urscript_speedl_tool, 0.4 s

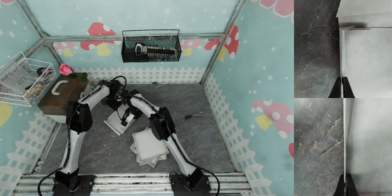R -84 772 432, 1 100 -1, -80 2 60, 3. L -233 763 501, -1 100 -2, 80 0 -60, 2. Camera 796, 0 78 62, 100 0 0

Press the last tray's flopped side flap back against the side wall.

speedl(in_tool([0.001, 0.000, 0.000, 0.00, 0.00, 0.00]), a=5) # right
rq_move(255) # right
speedl(in_tool([0.000, -0.001, 0.000, 0.00, 0.00, 0.00]), a=5) # left
rq_move(255) # left
